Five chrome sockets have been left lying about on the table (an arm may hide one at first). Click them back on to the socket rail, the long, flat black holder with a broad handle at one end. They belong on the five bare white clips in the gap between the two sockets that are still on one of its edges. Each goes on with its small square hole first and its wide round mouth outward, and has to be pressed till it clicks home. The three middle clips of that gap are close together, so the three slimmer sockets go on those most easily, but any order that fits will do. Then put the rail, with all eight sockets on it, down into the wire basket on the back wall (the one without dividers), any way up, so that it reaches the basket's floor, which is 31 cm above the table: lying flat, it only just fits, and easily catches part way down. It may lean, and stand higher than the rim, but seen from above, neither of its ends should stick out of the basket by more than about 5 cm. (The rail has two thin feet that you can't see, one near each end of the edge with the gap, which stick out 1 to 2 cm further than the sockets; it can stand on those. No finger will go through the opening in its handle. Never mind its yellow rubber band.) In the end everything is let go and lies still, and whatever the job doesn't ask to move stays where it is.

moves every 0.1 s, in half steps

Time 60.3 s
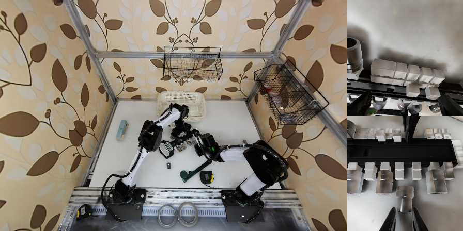C551 R538718355464574557586501552020 L516716369521595477569503573089

R497508491 L504534489495504503500
R499508489 L504534489495504503500
R499510489 L504534489495504503500
R501510490 L504534489495504503500
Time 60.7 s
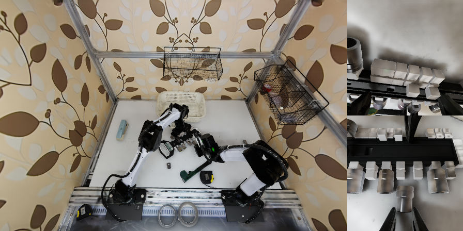C551 R537718354464574557585501552020 L516716369521595477569503573089

R500506494 L504534489495504503500
L504534489495504503500
L504534489495504503500
L504534489495504503500
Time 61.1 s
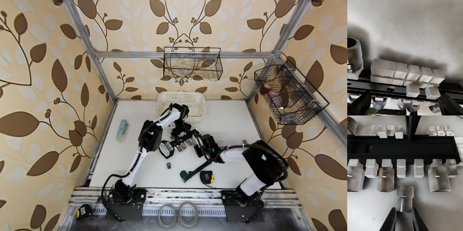C551 R537719354464574557585501552020 L516716369521595477569503573089

L504534489495504503500
L504534489495504503500
L504534489495504503500
R496500501499498502490 L504534489495504503500
R491500503499494502490 L504534489495504503500
R489500507500492500490 L504534489495504503500
R487498513500492500490 L504534489495504503500
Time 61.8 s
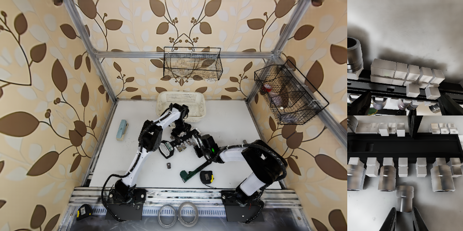C551 R537720353463574556584502553020 L516716369521595477569503573089

R485494520502494501490 L504534489495504503500
R486494523 L504534489495504503500
R489494521 L504534489495504503500
R489492521 L504534489495504503500
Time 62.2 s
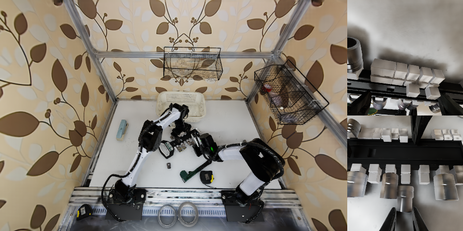C551 R535719355462574556584503555020 L516716369521595477569503573089

R488494523 L504534489495504503500
R489498520 L504534489495504503500
R494498511 L504534489495504503500
R498498506 L504534489495504503500
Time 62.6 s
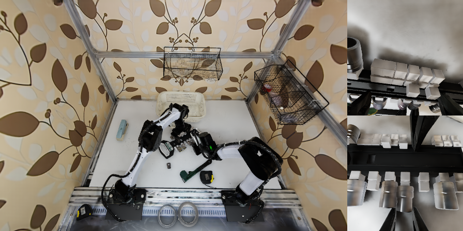C551 R534719357461573556584502555020 L516716369521595477569503573089

R498498506 L504534489495504503500
R497498508 L504534489495504503500
R498498506 L504534489495504503500
R498498506 L504534489495504503500
R497498503 L504534489495504503500
